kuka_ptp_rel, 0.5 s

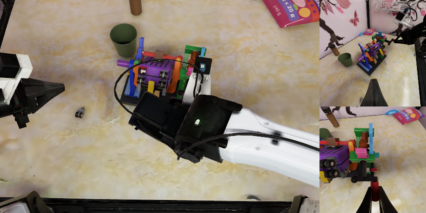R joints 63 93 76 -62 44 70, 246 -64 176, 69 -18 -70, -20 -98 5, 14. L joints 21 66 51 -56 72 69, 250 230 233, 44 -84 -30, -89 -47 0, 0. Camera -2 12 712, 41 1 -91, 1 -100 -1

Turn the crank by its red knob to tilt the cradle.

R: PTP_REL {A1 0.33, A2 1.85, A3 3.15, A4 -1.32, A5 -0.21, A6 0.21}
R: GRIP(10.7)
